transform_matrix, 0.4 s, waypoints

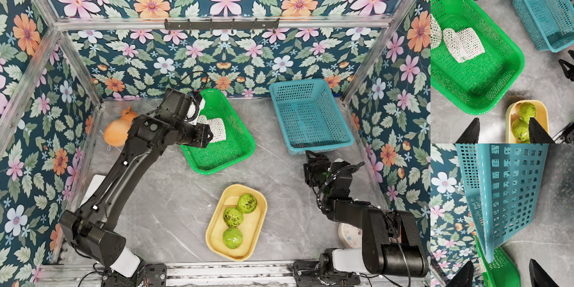R 366 -298 106, 90 17 -40, -39 -7 -92, 58. L 354 81 298, 43 -46 -78, -39 -87 30, 51. Camera -87 50 965, 53 -1 -85, -2 -100 0
right matrix: 0.187 -0.392 0.901 0.366 -0.982 -0.073 0.172 -0.298 -0.002 -0.917 -0.399 0.106; gripper: 0.058
left matrix: 0.818 -0.386 0.428 0.354 -0.172 -0.872 -0.457 0.081 0.549 0.300 -0.780 0.298; gripper: 0.051

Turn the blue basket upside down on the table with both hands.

right matrix: 0.200 -0.383 0.902 0.365 -0.980 -0.064 0.190 -0.294 -0.015 -0.921 -0.388 0.105
left matrix: 0.652 -0.448 0.611 0.434 -0.096 -0.849 -0.520 0.074 0.752 0.281 -0.597 0.365; gripper: 0.052
